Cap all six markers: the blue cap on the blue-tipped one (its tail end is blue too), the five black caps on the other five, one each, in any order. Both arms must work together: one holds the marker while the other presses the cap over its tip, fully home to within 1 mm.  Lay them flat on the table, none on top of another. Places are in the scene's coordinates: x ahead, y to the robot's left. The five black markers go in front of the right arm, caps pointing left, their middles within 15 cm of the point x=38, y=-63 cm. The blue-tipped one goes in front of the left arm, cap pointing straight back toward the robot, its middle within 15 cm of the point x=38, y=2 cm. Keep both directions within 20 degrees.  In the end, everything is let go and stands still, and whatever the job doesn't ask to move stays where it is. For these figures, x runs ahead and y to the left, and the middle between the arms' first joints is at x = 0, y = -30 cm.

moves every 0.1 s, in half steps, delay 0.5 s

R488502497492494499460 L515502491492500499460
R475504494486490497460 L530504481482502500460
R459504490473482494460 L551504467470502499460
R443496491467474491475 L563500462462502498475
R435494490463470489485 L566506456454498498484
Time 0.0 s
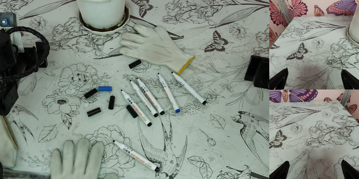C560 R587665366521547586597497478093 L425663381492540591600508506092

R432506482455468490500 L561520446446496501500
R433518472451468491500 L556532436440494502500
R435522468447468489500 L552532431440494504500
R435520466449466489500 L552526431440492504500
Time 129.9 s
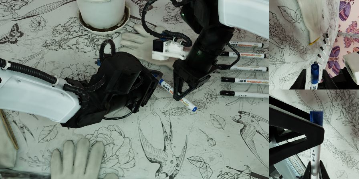C560 R523664338464587466561550562013 L513663351562552558535415538028

R503498490 L448476481503502512500
R501498492 L426474479502502522500
R490500499502492502490 L411484490501504530500
R476502506510484503490 L398504502500504538500
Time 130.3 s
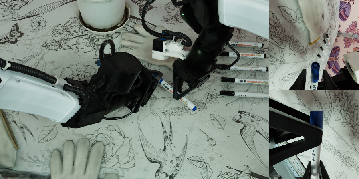C560 R523664339464587466561549562013 L513663351562552558536415538028

R459504516519472506490 L390528508496506545500
R446508519525462508490 L392536504494510547500
R438514524531458507490 L396534502494512545500
R438514528533456509490 L400528499494512543500
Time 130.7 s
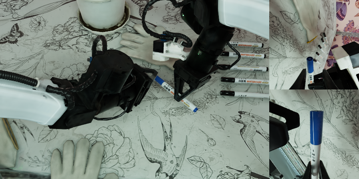C560 R524664337465587464561550561013 L507655349562551559538414534028

R439514532535456509490 L401524499494514541500
R437514536537454511490 L403522499494514541500
R437514536537454511490 L406514501496514539500
R435514536537454511490 L410506505498514538500
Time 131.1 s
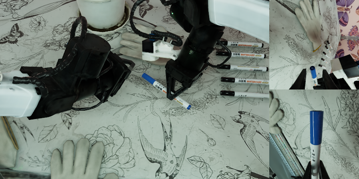C560 R517663339468589467549546574013 L492655354552560560552422534028

R433514538537454511490 L412498508497514536500
R433514538537454511490 L412496508499514536500
R433514536537454513490 L412498508497514536500
R433512536537454513490 L412500506497516534500
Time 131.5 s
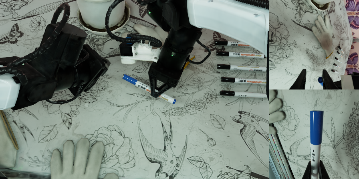C560 R508664342471592473528535589013 L477658356542570558566433534028

R431510537537454513490 L412498506497516534500
R429510539537454513490 L412496506497516534500
R427510539537452513490 L414496506497516534500
R429510537537452513490 L414494508499516534500
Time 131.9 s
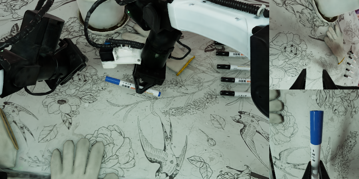C560 R499665345472594481505521598013 L463657360531576557577445532028

R429510537537454513490 L415496510497514534500
R429510535537454513490 L417498510497514534500
R425510535539454512490 L415500512495514535500
R425510535539452512490 L413504510495512537500
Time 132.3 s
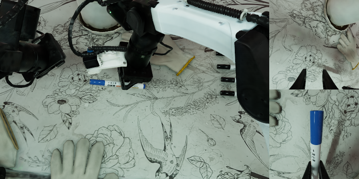C560 R489666349470595489482506598013 L449657363521581556585457530028

R423508535539452512490 L409504511495512537500
R423506537537452513490 L411502512495512537500
R423506537538454515490 L411500514495512537500
R425506535538454515490 L413498516497512536500
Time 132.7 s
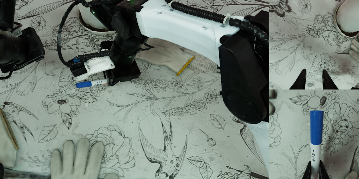C560 R480668352468594496460490591013 L436655367511582556592470526028

R425508531537454513490 L429500511497510530500
R423506531539452512490 L443498509498508524500
R423506531540452514490 L465496507500506516500
R428506529535456513490 L478494506501504512500
